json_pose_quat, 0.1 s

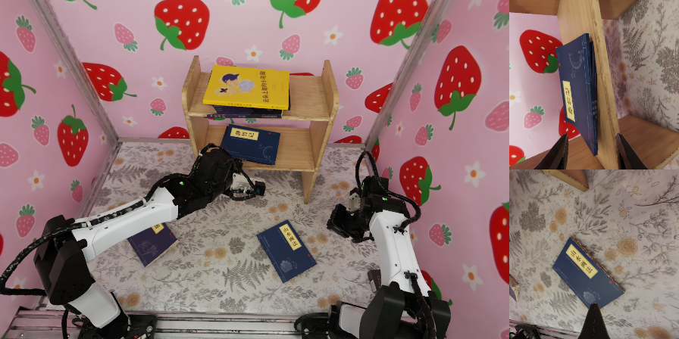R 255 -297 153, 31 34 -89, -35 -83 -44, 0. L 387 -13 263, 81 -35 -47, -43 20 -88, 45. Camera -120 -62 872, 64 0 -77, 1 -100 1
{"right": {"position": [0.255, -0.297, 0.153], "rotation": [0.206, -0.948, 0.208, -0.120], "gripper": 0.000}, "left": {"position": [0.387, -0.013, 0.263], "rotation": [0.283, -0.467, 0.720, -0.428], "gripper": 0.045}}

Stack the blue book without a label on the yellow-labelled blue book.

{"right": {"position": [0.268, -0.275, 0.119], "rotation": [0.302, -0.947, 0.101, -0.045]}, "left": {"position": [0.346, -0.020, 0.244], "rotation": [0.268, -0.444, 0.736, -0.435]}}
